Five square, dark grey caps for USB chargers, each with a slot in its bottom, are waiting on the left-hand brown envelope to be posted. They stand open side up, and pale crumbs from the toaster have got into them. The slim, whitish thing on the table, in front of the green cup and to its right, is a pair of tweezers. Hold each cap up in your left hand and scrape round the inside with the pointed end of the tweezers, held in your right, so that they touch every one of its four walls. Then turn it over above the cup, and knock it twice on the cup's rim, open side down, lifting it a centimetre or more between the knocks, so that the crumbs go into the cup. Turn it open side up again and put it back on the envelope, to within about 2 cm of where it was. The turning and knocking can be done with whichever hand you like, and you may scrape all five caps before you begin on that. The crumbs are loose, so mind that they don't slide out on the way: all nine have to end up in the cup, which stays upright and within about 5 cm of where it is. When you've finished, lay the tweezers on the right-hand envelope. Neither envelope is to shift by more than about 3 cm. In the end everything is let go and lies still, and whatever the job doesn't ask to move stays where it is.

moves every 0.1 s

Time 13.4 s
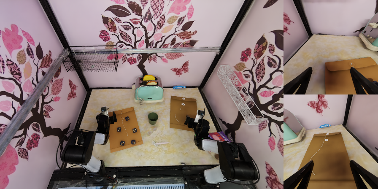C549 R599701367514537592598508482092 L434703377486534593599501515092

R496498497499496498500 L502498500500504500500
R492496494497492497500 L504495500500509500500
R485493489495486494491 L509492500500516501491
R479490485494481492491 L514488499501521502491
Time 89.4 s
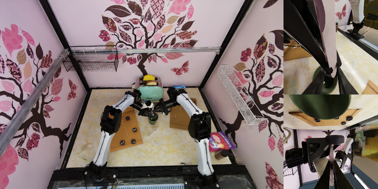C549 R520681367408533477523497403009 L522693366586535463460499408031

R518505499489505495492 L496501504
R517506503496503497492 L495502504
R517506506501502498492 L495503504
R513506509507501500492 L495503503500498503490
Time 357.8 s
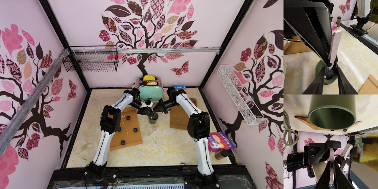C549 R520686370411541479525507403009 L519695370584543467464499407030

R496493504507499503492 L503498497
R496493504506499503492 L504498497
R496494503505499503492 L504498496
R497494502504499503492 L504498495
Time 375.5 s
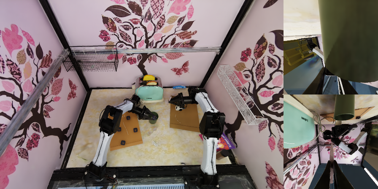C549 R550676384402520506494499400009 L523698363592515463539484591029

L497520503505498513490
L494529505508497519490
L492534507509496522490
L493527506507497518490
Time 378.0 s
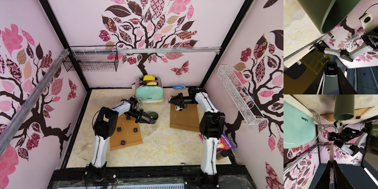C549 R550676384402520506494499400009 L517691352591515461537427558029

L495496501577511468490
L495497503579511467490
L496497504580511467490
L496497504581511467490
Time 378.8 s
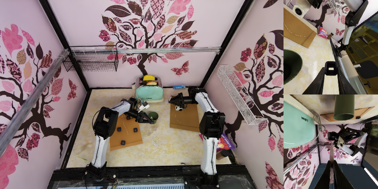C549 R550676384402520506494499400009 L517691351591515460478437426029

L485488496565505478490
L473480488547498490490
L464482481533492499490
L463485486530489503490
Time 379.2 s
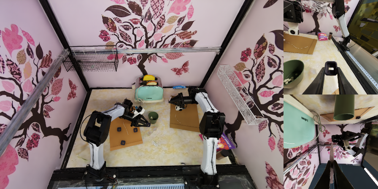C549 R550676384402520506494499400009 L509686344593518467472476407029

L469498491523489505490
L471516493518489507490
L471525493516488508490
L472526493515489508490
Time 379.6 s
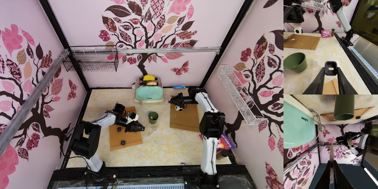C549 R550676384402520506494499400009 L500689338594525478481487403029

L473526494516489508490
L475528497517489508490
L476529497516489508490
L478533499516488508490
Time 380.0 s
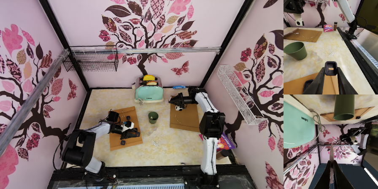C549 R550676384402520506494499400009 L492699331594533490491494401029

L479535502518487508490
L482532504518488508490
L486528510518488508490
L490523515519488508490
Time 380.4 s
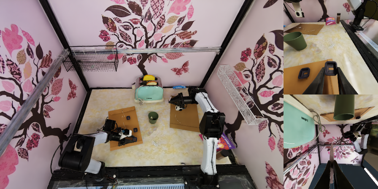C549 R550676384402520506494499400009 L487710327592539501500503400029

L492522515512490507490
L494519513506492506490
L496516513502494504490
L496516508499495504490
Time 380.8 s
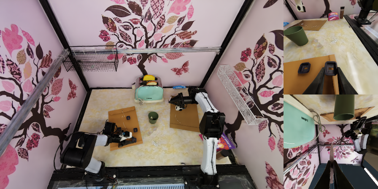C549 R550676384402520506494499400009 L486715328591542506504505400029

L496512506500496504490
L496510505500496504490
L495510505500496503490
L495513503498496503490
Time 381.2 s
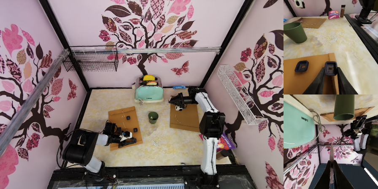C549 R550676384402520506494499400009 L486717328590543505505503400029

L495514502498497504490
L496513502498497504490
L496510503499497503490
L496507504500497503490
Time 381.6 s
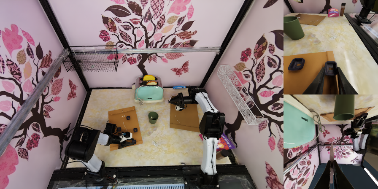C549 R550676384402520506494499400009 L486720326590544503505498400029

L496505505502497503490
L497504506502497503490
L497504506502497503490
L496504506502497503490
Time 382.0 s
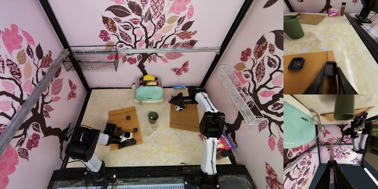C549 R550676384402520506494499400009 L486721327589544504505498400029

L497503505502497502490
L497503503502498502490
L498502502
L499500502
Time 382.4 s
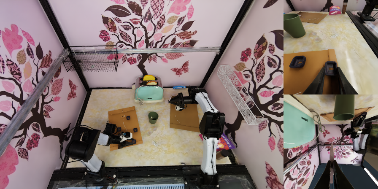C549 R550676384402520506494499400009 L485722327589546506507499400029

hold
hold
hold
L500500500500500500523
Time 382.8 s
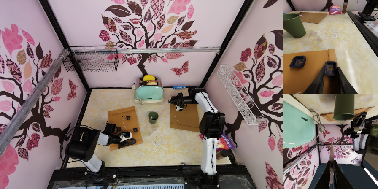C549 R550676384402520506494499400009 L485722328588546506507499400032

L500500500500500500523
L500500500500500500516
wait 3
L501495501502500499500
L501490503505500498500
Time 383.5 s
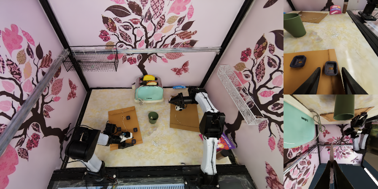C549 R550676384402520506494499400009 L485722328588546507508500400051

L502481507509501498500
L503473510513501497500
L499473518510499497500
L496476525505497497500
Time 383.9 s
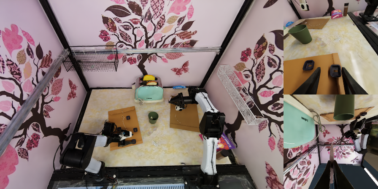C549 R550676384402520506494499400009 L485715331589544513509510401051

L492482535501496497500
L491485540500497496500
L491489539498498496500
L492493537497498495500
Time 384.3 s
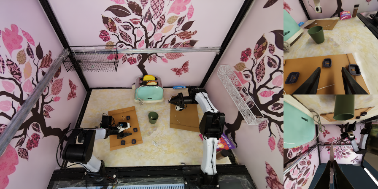C549 R550676384402520506494499400009 L481711346588542520517512402051

L492494537498499495500
L492495537498499495500
L492497538499499495500
L492498539499499495500
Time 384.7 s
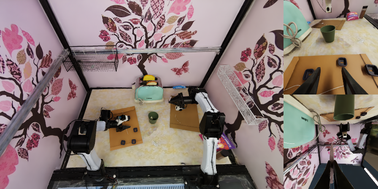C549 R550676384402520506494499400009 L477711359588540524522510403051

L492500537499499495500
L496499525499500496500
L497500520499500496500
L499502518498500495500
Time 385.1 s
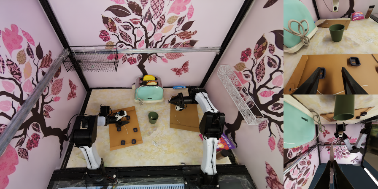C549 R550676384402520506494499400009 L474711368588539527525510404051

L498504521498500495500
L497503520499500495500
L498500516500500496500
L500499513501500496500
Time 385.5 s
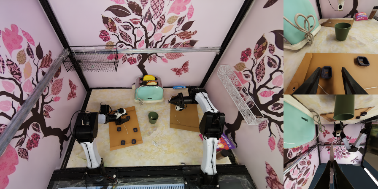C549 R550676384402520506494499400009 L473714373588539528527507404051

L501501511501500496500
L501502510500500496500
L500503511500500496500
L500502511501500496500
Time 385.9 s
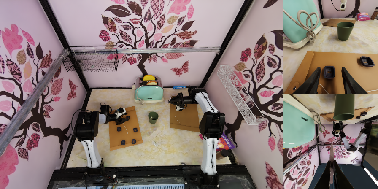C549 R550676384402520506494499400009 L472716376588538530530506405051

L500501511502501496500
L501499507501502497500
L502497506501502497500
L503497504501502497500
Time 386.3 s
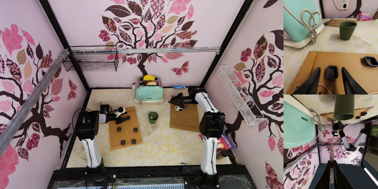C549 R550676384402520506494499400009 L472716378588537531530507405051

L503498502501502497500
L503498501501502497500
L503499501501502497500
L502499501
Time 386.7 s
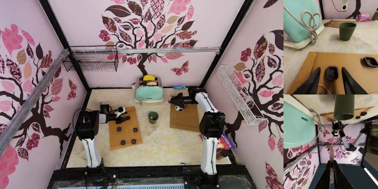C549 R550676384402520506494499400009 L472716378589535530530506405051

L502499501
L501498501
L501498501
hold
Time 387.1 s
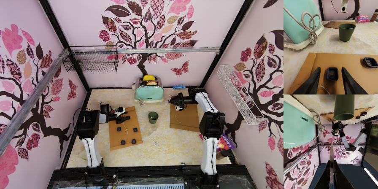C549 R550676384402520506494499400009 L472716378589534529529506405051

hold
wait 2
L499506499498502501500
L498511499496503501500
L498514498495503501500
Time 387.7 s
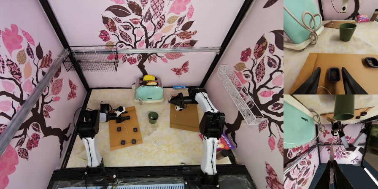C549 R550676384402520506494499400009 L472716379590535528528506404051

L498514494495503500500
L498513492495502500500
L498511493496501500500
L498511493496500500500
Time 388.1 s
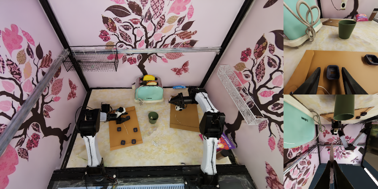C549 R550676384402520506494499400009 L472720378590536525526502404051

L498511494496500500500
L498511494496500500500
L498509494497500500500
L498506495
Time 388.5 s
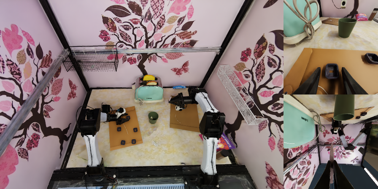C549 R550676384402520506494499400009 L472722378590536524526500403051

L498504496
L498504496
L498503496
L498503496
L499503496
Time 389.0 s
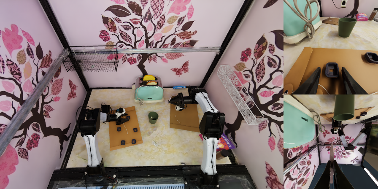C549 R550676384402520506494499400009 L471722378590536525526500404051

L500503496
L501502497
L501501497
L501501498
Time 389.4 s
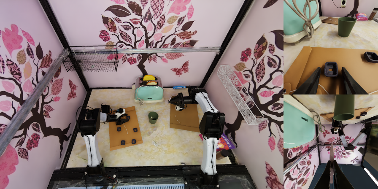C549 R550676384402520506494499400009 L471723377590537524526499404051

hold
hold
hold
L500500500500500500468
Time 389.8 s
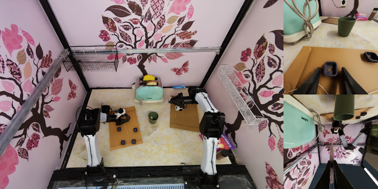C549 R550676384402520506494499400009 L471723377590537524526499404044

L500500500500500500468
L500500500500500500483
L500500500500500500491
L500500500500500500491
L500500500500500500491
L500495501501500500490
L500490502503500500490
L500481504505500500490
L500473507508500500490
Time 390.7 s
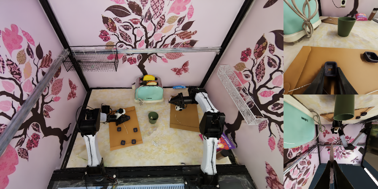C549 R550676384402520506494499400009 L471723377590537524526499403030

L502466507508504500490
L503462506507507500490
L509457504505513501490
L516454500503517501490
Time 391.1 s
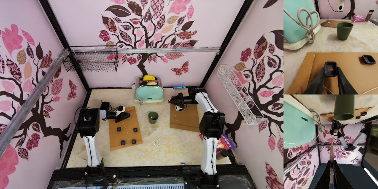C549 R550676384402520506494499400009 L472715380591536520520504402030

L525454493501518500490
L534460484498519500490
L537468478495519500490
R494499498500498500492 L539474480494517500490
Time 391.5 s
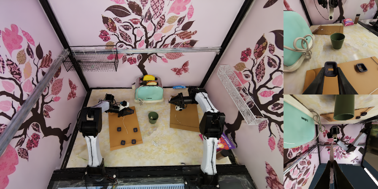C549 R550676384402520506494499400009 L482702379593536504501508400030

R489499496500497500492 L539478482494516500490
R485499494500496500492 L540482482494515501490
R486501494500496500492 L528487486495510501490
R480502492500495500492 L529489488496509501490
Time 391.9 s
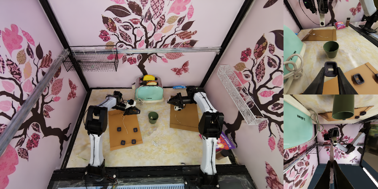C549 R547675382402520503497499400009 L494697375592537488486504401030

R475502490500493500492 L532490489496510501490
R470502488500492500492 L540489491497511501490
R476502490500494500492 L531491492497509500490
R476502488500494500492 L532494489497509501490
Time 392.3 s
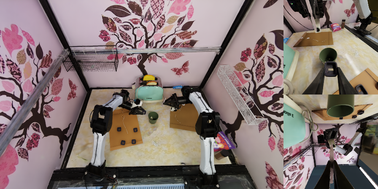C549 R539675379402520496504499400009 L505695373590537478475503403030

R477503488500494500492 L531496491496508501490
R476502487500493499492 L532497493497508501490
R479501489500494499492 L526497493497506501490
R481502489500495499492 L523498491497506501490
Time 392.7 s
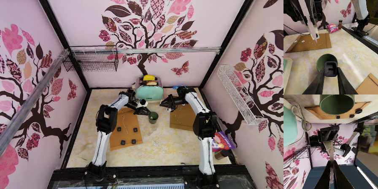C549 R532675376402520490510500401009 L514695371588537471468502405030

R484505491500495498492 L519498494497504501490
R485506491500496498492 L517498496497504501490
R486505491500496498492 L516498496497504501490
R488506492500496498492 L514498495497503501490
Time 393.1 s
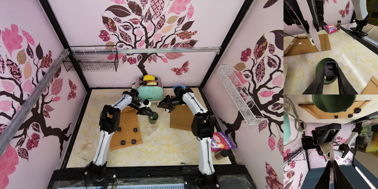C549 R528676374403520486514500401009 L519696371587537467464501407030

R490505493500497497492 L509497495498502501490
R491506494500497497492 L504497496
R491506494500497497492 L502496498
R491506494500497497492 L502496498
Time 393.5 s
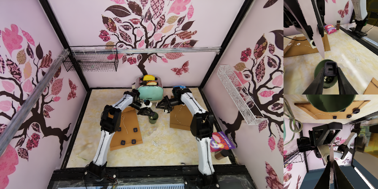C549 R525676372404521483517500401009 L520696370586537466463501407030

R492506495500498497492 L502496499
R495505496500498498492 L502496499
R497505498 L502497499
R498504498 L502499498
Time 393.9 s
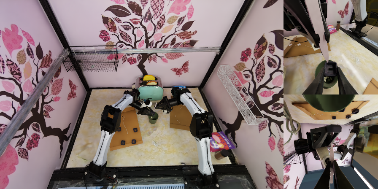C549 R524677371404522482518500402009 L520695370586537466463501407030

R498504499 L501501498
R498504499
R498504499
R498503499
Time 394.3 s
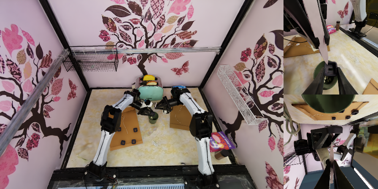C549 R524677371404523482519499402009 L521695369586537465463499407030

hold
hold
hold
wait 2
R496506498500499495492
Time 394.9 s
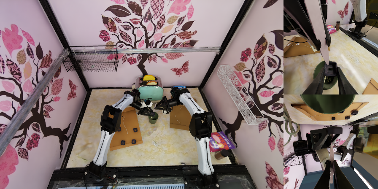C549 R524678371405523481519499402009 L521695369586537465463499407030

R492512496500498491492
R491516495502497489492
R491518496503497488492
R495515500503499491492
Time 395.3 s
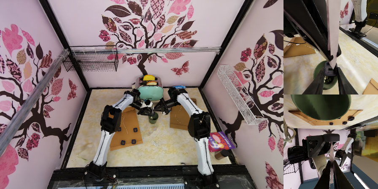C549 R521682368408533478523499403009 L521695369586537465463499407030

R498511502503500493492
R500506506506500497492
R499503507509499500492
R497501509514498502492
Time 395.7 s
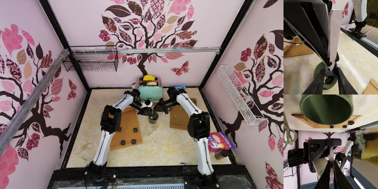C549 R520684370409537479524502403009 L521695369586537465463499407030

R495500511518496503492
R493500506513497503492
R490499500506498502492
R491498495497499501492
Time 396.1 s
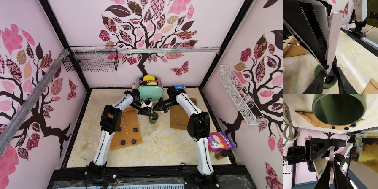C549 R519684371409537480525510404009 L520695370586537465463499407030

R492498491491500499492
R495498488485502498492 L502499499
R499498488482504497492 L502499499
R501499491484504497492 L502499499
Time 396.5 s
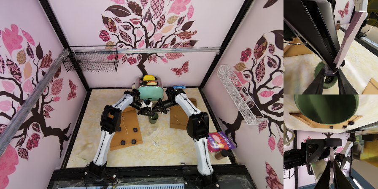C549 R518684368410538477525500403009 L520695370586537465463499407030

R505499493486504497492
R508499494488504497492
R510499495487504497492
R509499495489504497492
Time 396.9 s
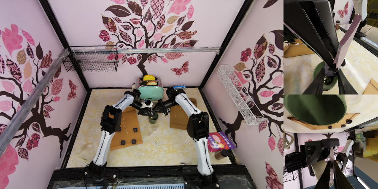C549 R519684368410538477522493403009 L521695369586537464462499408030

R509499495490504498492 L498499502
R509499497491503498492 L499499502
R508499497493503498492
R506499496494502499492
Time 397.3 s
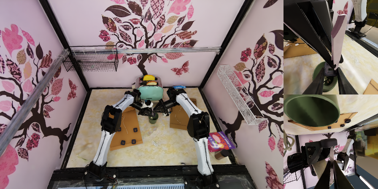C549 R520684367410538477521489403009 L521695369586537464462499408030

R504499497495502499492
R504499497495502499492
R504499497495502499492
R504499497495501499492
R504499497496501499492
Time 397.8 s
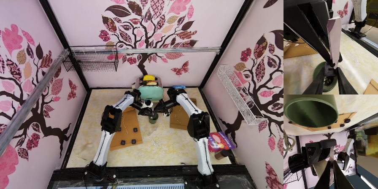C549 R521684367410538477520487403009 L522695369586537464462499408030

R502499497497501499492
R501499497
R500498498
R500496499
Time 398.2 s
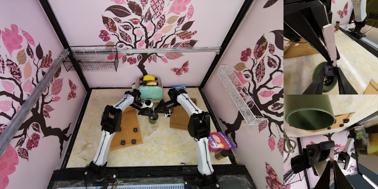C549 R522685367410538477518483403009 L522695369586537464462499408030

R499496499
R499496499
R503494500501500502492
R506492502501501503492
R507493505505501503492
R507493508509500504492
